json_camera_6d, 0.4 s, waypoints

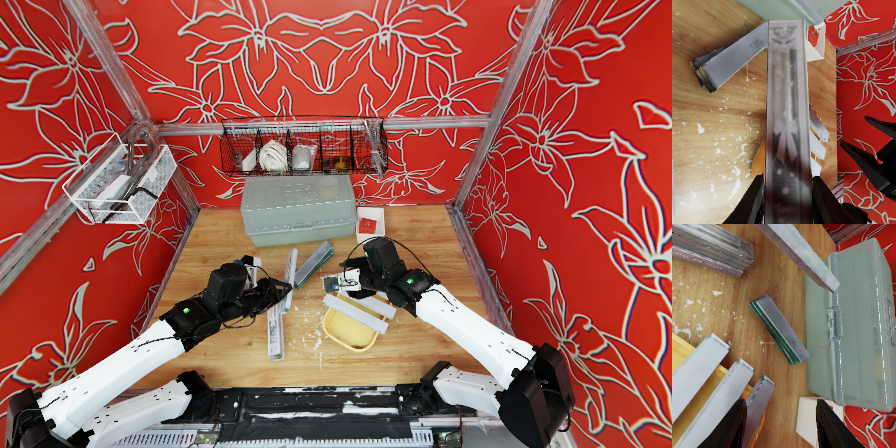R 23 139 754, -59 5 81, -9 -100 0, 48. L -139 179 733, 62 -3 78, 64 -55 -53, 32. Camera 859, -3 -67 -74
{"right": {"position": [0.023, 0.139, 0.754], "rotation": [-0.806, 0.071, -0.588, -0.089, -0.996, 0.001], "gripper": 0.048}, "left": {"position": [-0.139, 0.179, 0.733], "rotation": [-0.447, -0.833, 0.325, 0.645, -0.552, -0.529], "gripper": 0.032}}

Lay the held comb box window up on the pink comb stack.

{"right": {"position": [0.045, 0.184, 0.754], "rotation": [-0.955, -0.226, -0.193, 0.142, -0.917, 0.372], "gripper": 0.049}, "left": {"position": [-0.171, 0.234, 0.733], "rotation": [-0.337, -0.922, 0.192, 0.890, -0.378, -0.253], "gripper": 0.025}}
